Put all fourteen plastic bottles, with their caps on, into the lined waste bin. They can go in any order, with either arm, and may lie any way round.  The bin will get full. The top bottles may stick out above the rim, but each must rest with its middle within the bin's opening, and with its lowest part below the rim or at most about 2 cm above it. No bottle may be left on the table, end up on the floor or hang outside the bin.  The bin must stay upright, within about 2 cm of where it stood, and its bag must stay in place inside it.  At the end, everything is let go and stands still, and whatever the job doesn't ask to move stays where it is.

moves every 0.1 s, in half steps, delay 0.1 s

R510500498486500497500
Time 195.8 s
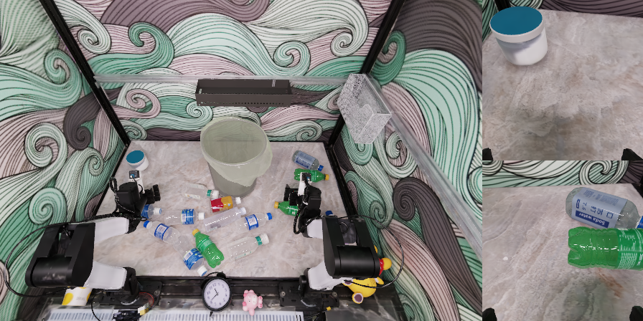C549 R562697384504540592600500496095 L397697382483547587598502518094

R520502496472502494500
R529498492460502492500
R535498486453502491500
R535514470442502491500
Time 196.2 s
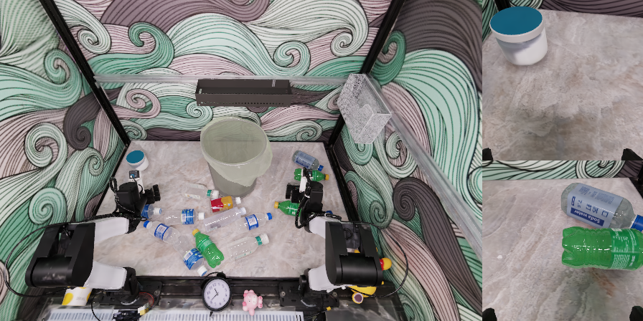C549 R565694385506547588600498494095 L397697382483547587598502518094

R533526459432500491500
R532528450430500492495
R534522445430500492495
R533526439428498493492
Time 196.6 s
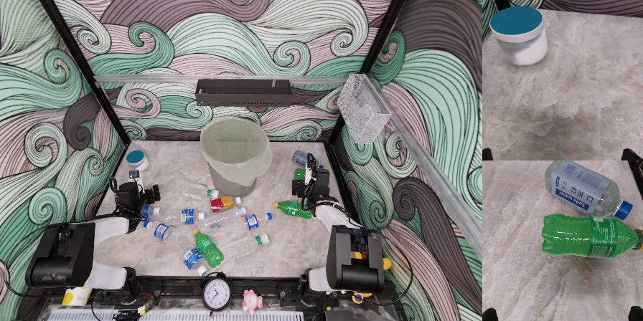C549 R571692384509567574600492494092 L397697382483547587598502518094

R534528434423498492492
R534528430424498494492
R533522428424498494492
R533516426426498493492
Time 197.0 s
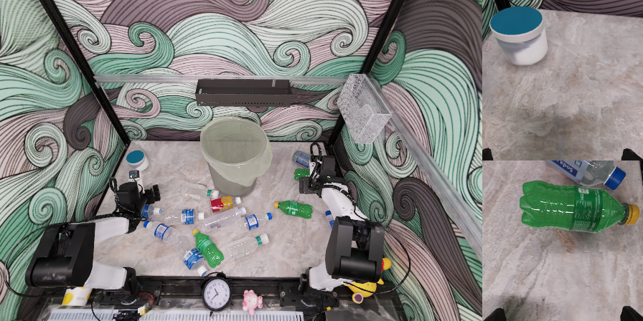C549 R576691380512584552599488497080 L397697382483547587598502518094

R532512424424498494492
R533508422425498496492
R534504419425498496492
R531502418429498496492
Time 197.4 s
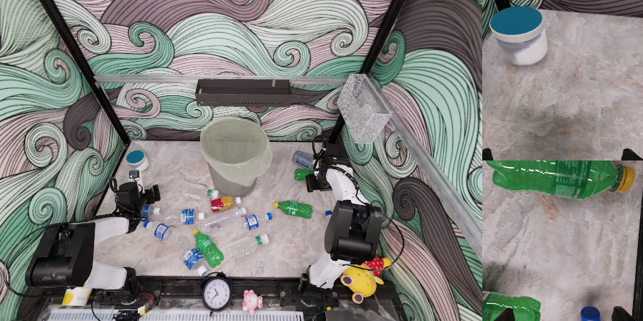C549 R582691376515595526599485501068 L397697382483547587598502518094

R526500420434496497492
R519498425441496498494
R513500436454496499500
R509498442460498501500
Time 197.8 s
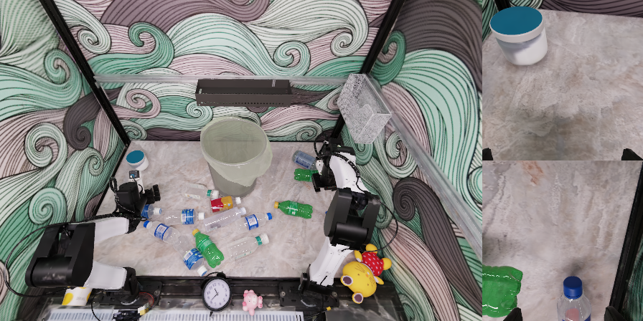C549 R586690371517599504598483505058 L397697382483547587598502518094

R510496446461498501500
R513494453463498500500
R513494453463498500500
R513494452461498501500
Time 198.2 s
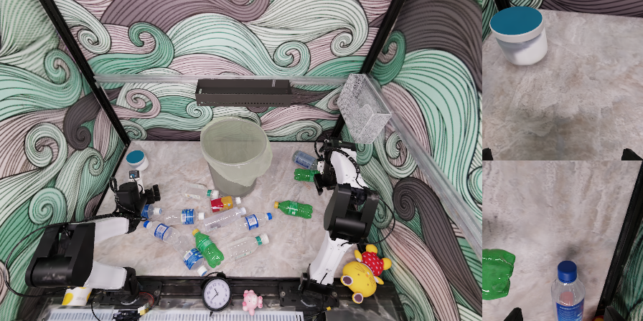C549 R588689368517598493598483507058 L397697382483547587598502518094

R510494455466498501500
R505496459472498501500
R501498461477498503500
R501498465479498502500
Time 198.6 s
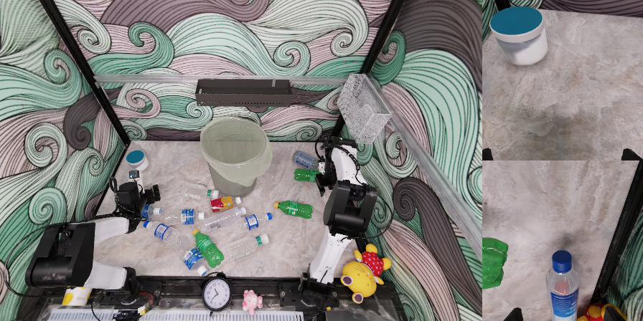C549 R589689366518597485598483509058 L397697382483547587598502518094

R501498470482498503500
R501498471484498502500
R500498474486498502500
R498498479490500502500
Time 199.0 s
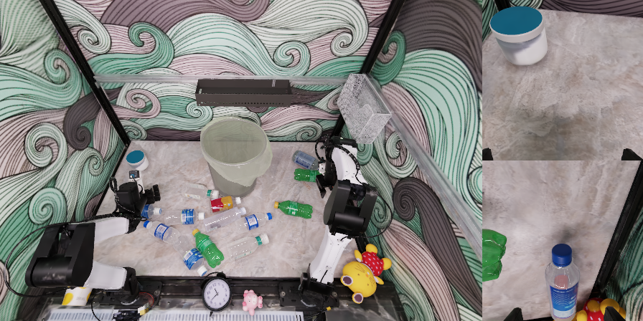C549 R590689365518597481598484510058 L397697382483547587598502518094

R499498487494500500500
R500500494
hold
hold
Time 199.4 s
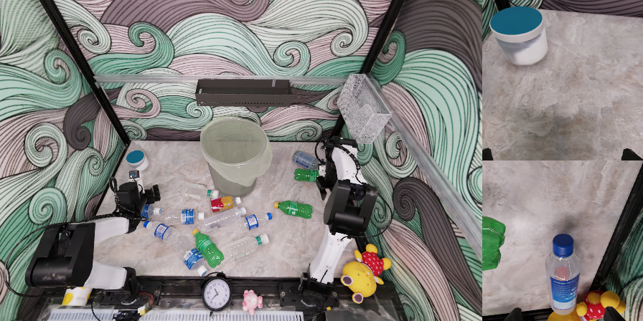C549 R590688362517596477598485511058 L397697382483547587598502518094

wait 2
R505530496
R511558489
R515578483
R520582490
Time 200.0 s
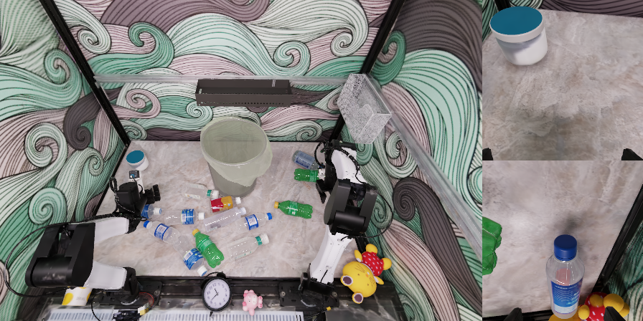C549 R590694360516595474598486511058 L397697382483547587598502518094

R520572502512500497500
R518562508514498497500
R517550510514498497500
R513542510511498495500
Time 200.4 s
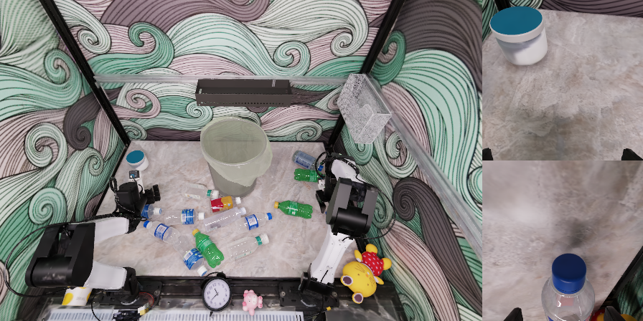C549 R592706356516595472599487510058 L397697382483547587598502518094

R512536508511498495500
R509532507509498496500
R508528503507500497500
R507524506506500498500
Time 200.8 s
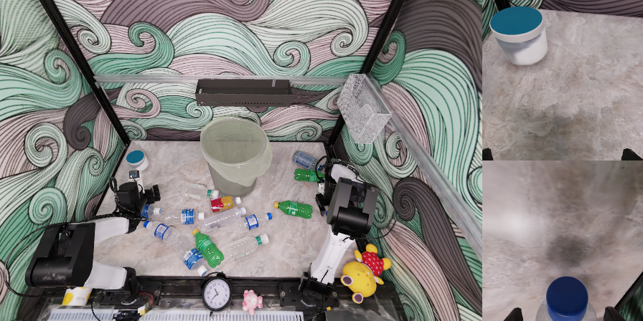C549 R594711356517595475598486510058 L397697382483547587598502518094

R506522504
R504524500
R503522497
R501520497502500499495
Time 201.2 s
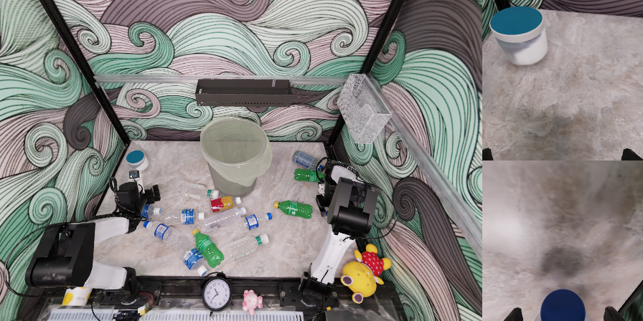C549 R595713356517596476598485510058 L397697382483547587598502518094

R502518499503498501495
R500516500503498501492
R500514500502500499492
R498512501502500499492
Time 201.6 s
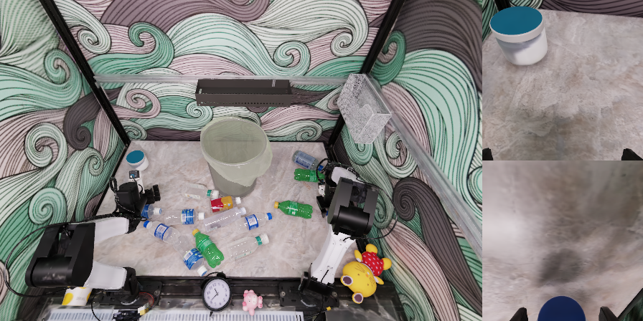C549 R595714356517596477598485510049 L397697382483547587598502518094

R497512499502500499492
R497510499500500500492
R497510499500500500492
R498506501502500499492
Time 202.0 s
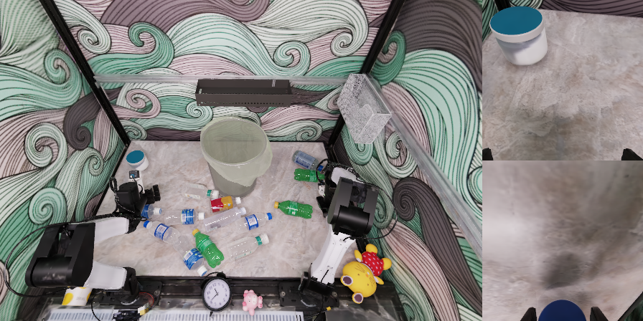C549 R595715356517596477598485510037 L397697382483547587598502518094

R498504501502500499492
R498502501500500500492
R499498503503500501492
R500498500501500502492
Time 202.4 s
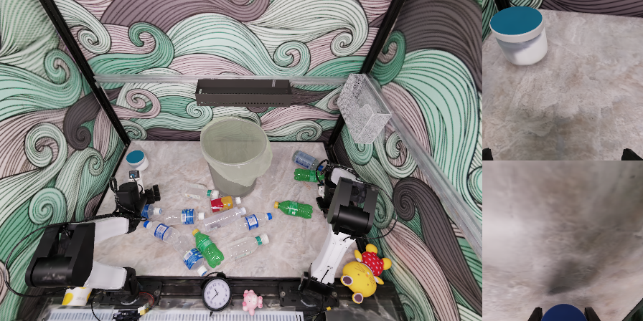C549 R595716356518596477598484510029 L397697382483547587598502518094

R500498500501500502492
R498498501500500500495
R489466509503502503495
R480434515506504504506
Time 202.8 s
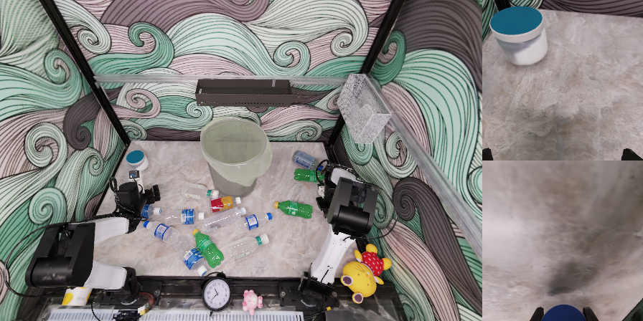C549 R595716356517596477598485510028 L397697382483547587598502518094

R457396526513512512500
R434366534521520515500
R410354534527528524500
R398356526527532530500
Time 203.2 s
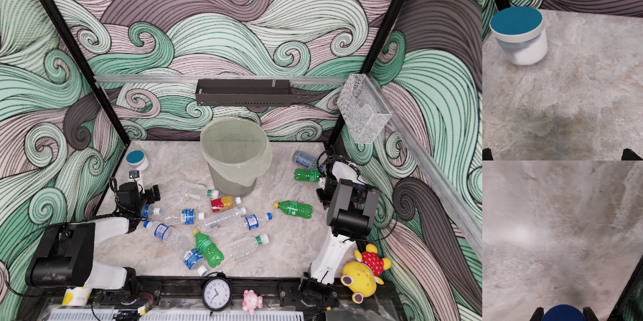C549 R591704361513598484599487504028 L397697382483547587598502518094

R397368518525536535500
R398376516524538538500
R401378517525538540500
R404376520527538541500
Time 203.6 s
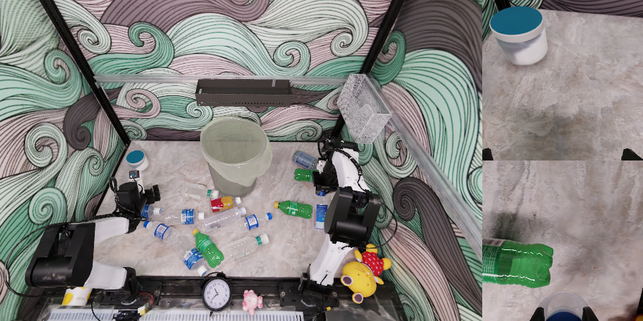C549 R578685368499600498599501488028 L397697382483547587598502518094

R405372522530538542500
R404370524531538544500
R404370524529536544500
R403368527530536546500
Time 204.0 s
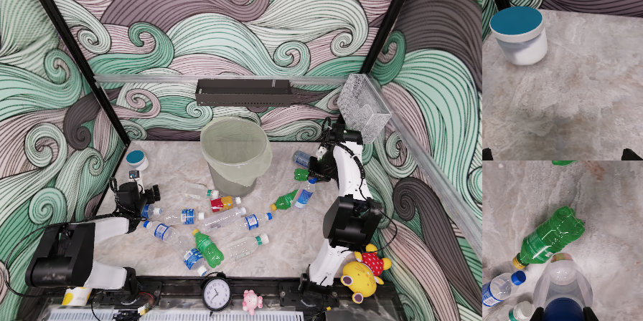C549 R566668373483597515594521473028 L397697382483547587598502518094

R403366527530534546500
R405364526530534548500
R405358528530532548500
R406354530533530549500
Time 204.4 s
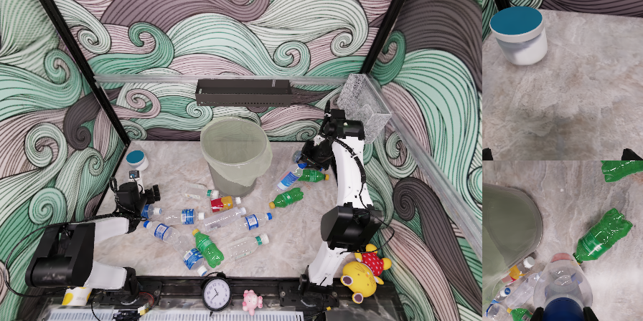C549 R554652378468590531583542463028 L397697382483547587598502518094

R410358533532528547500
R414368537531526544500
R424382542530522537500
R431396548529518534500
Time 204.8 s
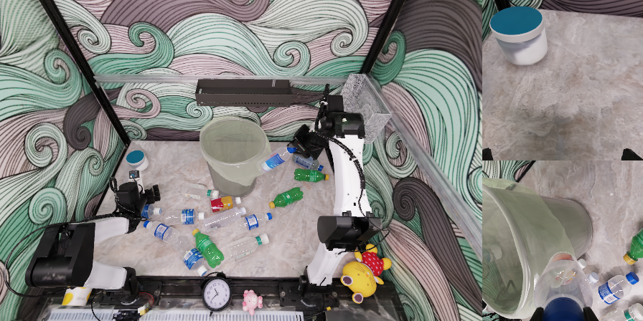C549 R542634382459578546568560459028 L397697382483547587598502518094

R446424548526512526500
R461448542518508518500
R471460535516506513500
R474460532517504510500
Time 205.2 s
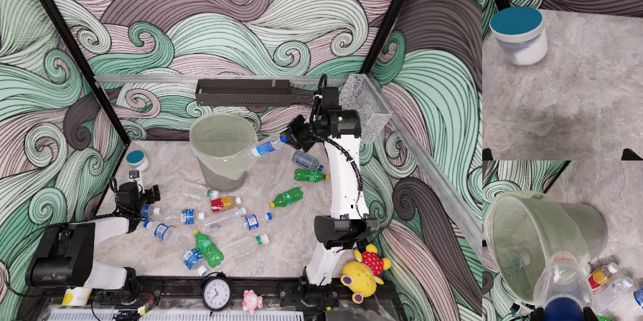C549 R535627387455571554558569457028 L397697382483547587598502518094

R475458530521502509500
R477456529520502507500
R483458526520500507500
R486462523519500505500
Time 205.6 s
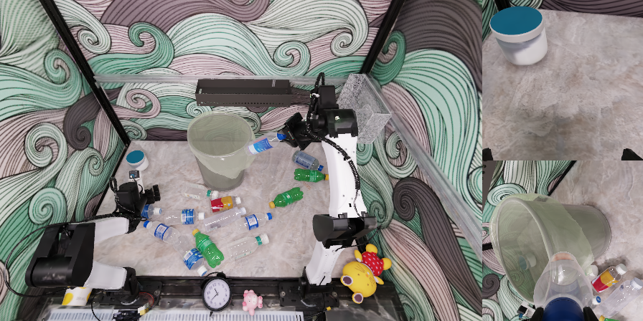C549 R533626388455570556556571457028 L397697382483547587598502518094

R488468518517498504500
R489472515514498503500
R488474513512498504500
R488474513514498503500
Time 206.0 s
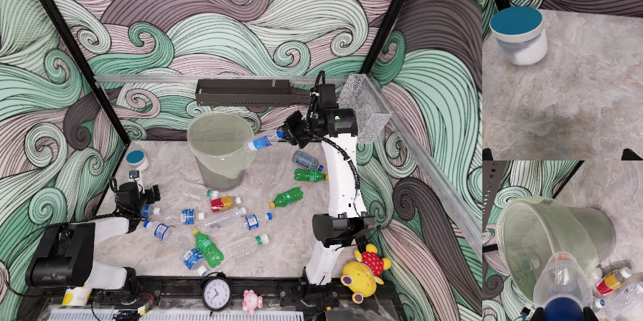C549 R533624389454568558556572459028 L397697382483547587598502518094

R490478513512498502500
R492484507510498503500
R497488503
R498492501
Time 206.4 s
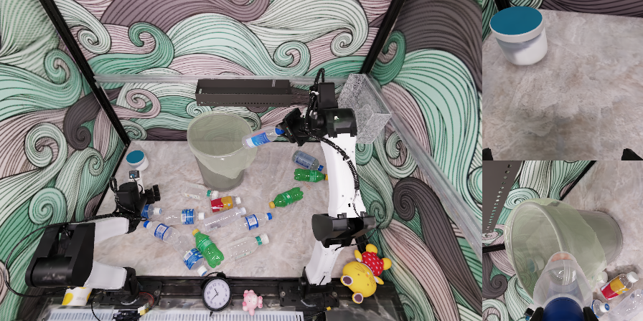C549 R532622391453565560555575463028 L397697382483547587598502518094

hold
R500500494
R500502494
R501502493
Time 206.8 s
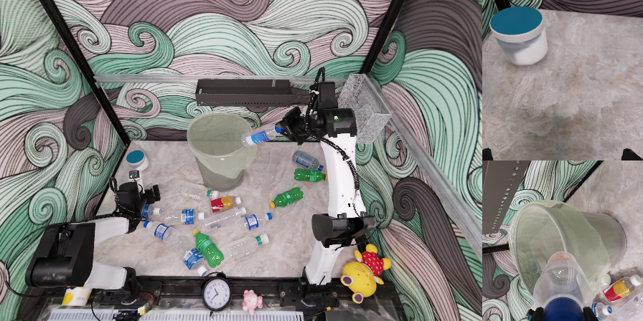C549 R531621392453564561555575464028 L397697382483547587598502518094

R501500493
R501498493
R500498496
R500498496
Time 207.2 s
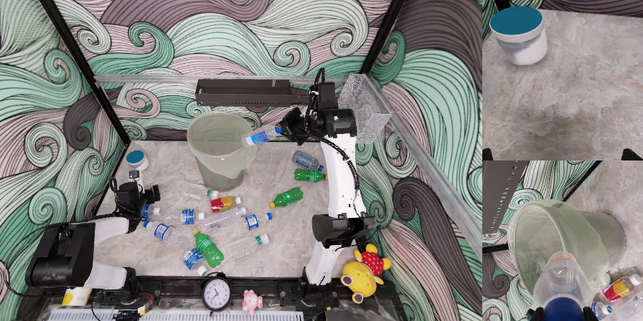C549 R531621391453564561555575464028 L397697382483547587598502518094

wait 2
R514476492507498495500 L514486503499506503500
R526452485516494491500 L528472506499512503500
R531452487525486481500 L547448509498522505495
R532480493525480470500 L561422516500528506495
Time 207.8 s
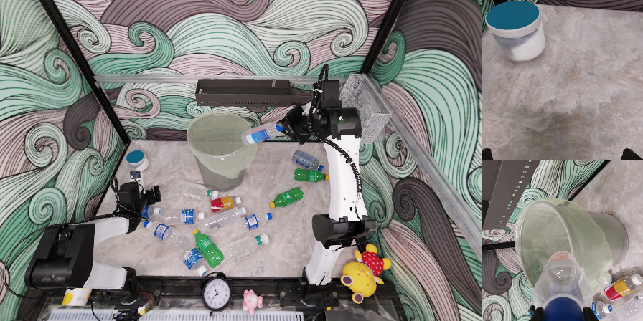C549 R532615389452560564557577470028 L398697382485549586599503516093

R523516504511484474500 L549434514500524506492
R519516505512484471500 L552442507497524508492
R520506502518484469500 L556454499490526508492
R520502502517486472500 L551456499492524507492
